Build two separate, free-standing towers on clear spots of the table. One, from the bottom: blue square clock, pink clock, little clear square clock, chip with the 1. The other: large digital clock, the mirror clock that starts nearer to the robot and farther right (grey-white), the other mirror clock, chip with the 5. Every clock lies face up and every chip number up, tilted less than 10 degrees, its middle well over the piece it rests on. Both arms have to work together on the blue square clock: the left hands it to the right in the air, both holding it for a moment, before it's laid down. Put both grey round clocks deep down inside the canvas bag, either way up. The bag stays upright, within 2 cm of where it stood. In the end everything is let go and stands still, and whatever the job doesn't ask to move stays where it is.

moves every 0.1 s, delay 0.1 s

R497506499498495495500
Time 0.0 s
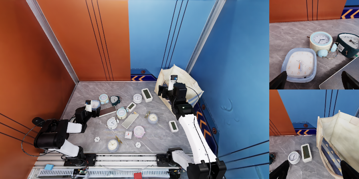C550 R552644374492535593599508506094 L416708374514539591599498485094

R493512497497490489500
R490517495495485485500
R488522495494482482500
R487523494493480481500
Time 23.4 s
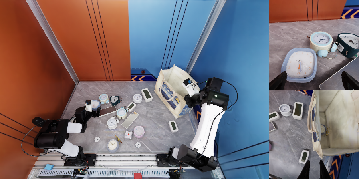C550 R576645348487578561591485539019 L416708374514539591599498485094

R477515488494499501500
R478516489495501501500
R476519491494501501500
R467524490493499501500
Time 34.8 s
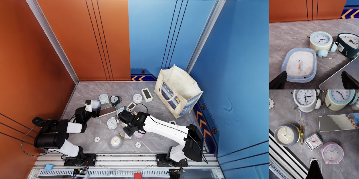C550 R488693318473594520567504574000 L416708374514539591599498485094

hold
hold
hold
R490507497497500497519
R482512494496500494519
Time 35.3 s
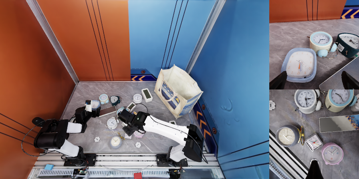C550 R488693318472594520567504574002 L416708374514539591599498485094

R476516492494499493514
R484517491495500493500
R490515492495500494500
R491512493496501495500
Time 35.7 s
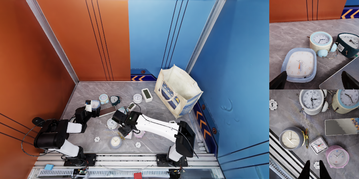C550 R482695317477596517567503575018 L416708374514539591599498485094

R488511493496500495500
R490513493496500495500
R492513493496500495500
R494512494496500495500
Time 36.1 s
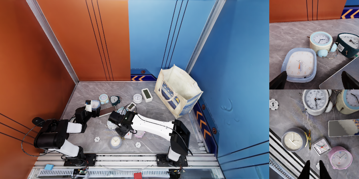C550 R478697316479597515566503575018 L416708374514539591599498485094

R493512493496500495500
R493512493496500495500
R495512493496500496500
R497510494497500496500
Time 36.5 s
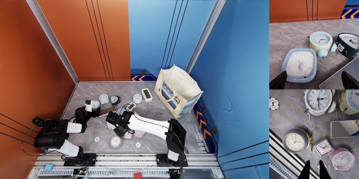C550 R476698315482597513566502575018 L416708374514539591599498485094

R499509495497500497500
R499508495498500497500
R500509495498500497500
R500509495498500497500
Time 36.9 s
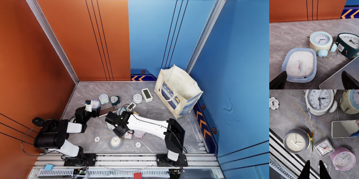C550 R476698315482598513566502575018 L416708374514539591599498485094

R500508496498500498500
R500504498
hold
hold
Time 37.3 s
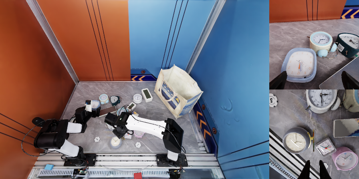C550 R475700314484598511566502575018 L416708374514539591599498485094

hold
R499514501
R499527501500501499500
R500528501
R499530502
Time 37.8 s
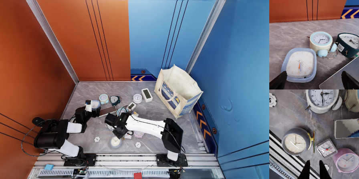C550 R475704314485598510567502575018 L416708374514539591599498485094

R496526503
R496523503
R497522503
R497520503
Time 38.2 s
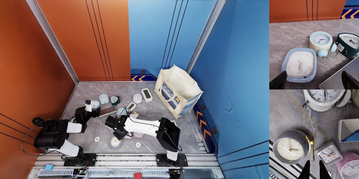C550 R475711314486599510567502574018 L416708374514539591599498485094

R498517504
R499516503
R500514503
R501511503
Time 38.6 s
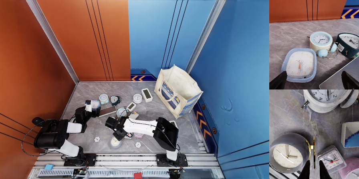C550 R474715315485598510567502574018 L416708374514539591599498485094

R502511503
R502512502
R503514502
R503512502
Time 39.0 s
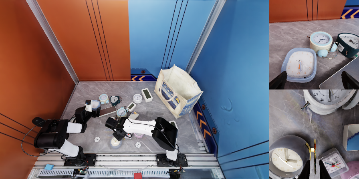C550 R473717315485598511567502574018 L416708374514539591599498485094

R504509502
R503506502
R504505502
R504505502
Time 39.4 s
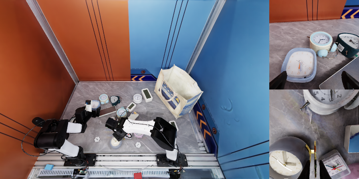C550 R473718315485598511567502574018 L416708374514539591599498485094

R505505502
R504505501
R503503500
hold
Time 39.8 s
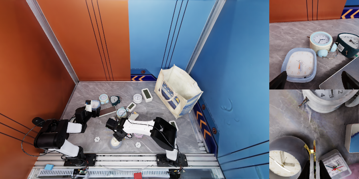C550 R473720315485598510567502574018 L416708374514539591599498485094

hold
hold
hold
hold
R500500500500500500482
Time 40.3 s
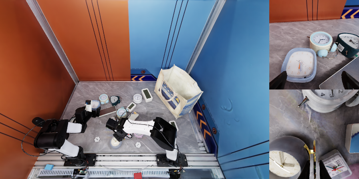C550 R473720315485598510567502574018 L416708374514539591599498485094

R500500500500500500482
R500500500500500500494
hold
hold
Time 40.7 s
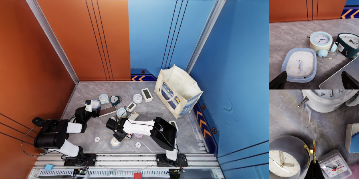C550 R474720315485598510567502574003 L416708374514539591599498485094

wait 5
R499483498
R499465495
R500446495
R500431496
R516427501506499509497
R535430505510499514497
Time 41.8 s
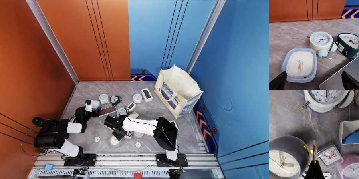C550 R474709314486599510567502574003 L416708374514539591599498485094

R546444509511498514497
R545457514512498513497
R537467518512498512497
R522477514510498510497
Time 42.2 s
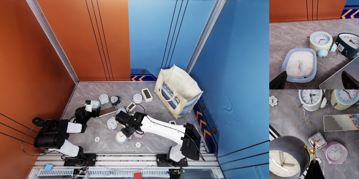C550 R486694315475595517566504575003 L416708374514539591599498485094

R520474514511497512497
R520471515512497514497
R527467517513497515497
R518469513511497514497
